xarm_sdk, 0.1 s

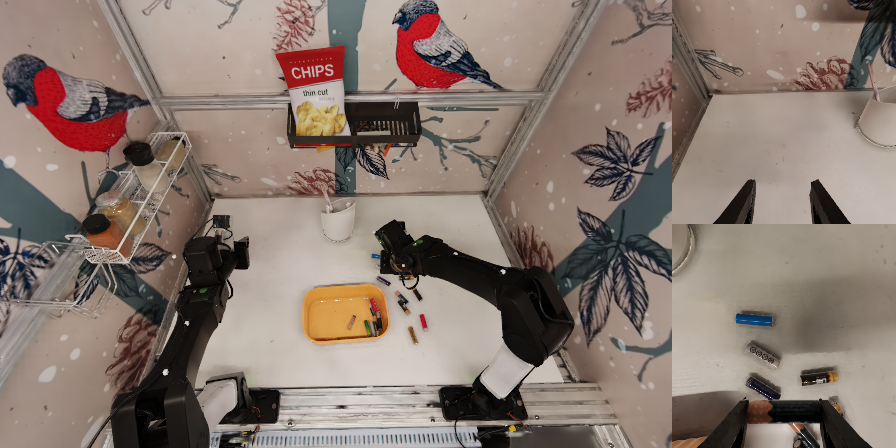R 353 -123 100, 48 -5 -88, -6 -100 3, 48. L 366 323 213, 92 -6 -39, -6 -100 1, 37. Camera -109 55 858, 63 0 -77, -1 -100 -1
right.set_servo_cartesian([353.0, -123.0, 100.2, 178.3, -28.6, -2.9])
right.set_gripper_position(476)
left.set_servo_cartesian([366.3, 323.3, 213.4, 178.9, -66.8, -2.3])
left.set_gripper_position(364)

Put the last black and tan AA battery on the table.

right.set_servo_cartesian([386.5, -168.1, 75.2, 179.9, -29.0, 1.2])
right.set_gripper_position(373)
left.set_servo_cartesian([366.3, 323.1, 213.7, 179.0, -66.9, -2.5])
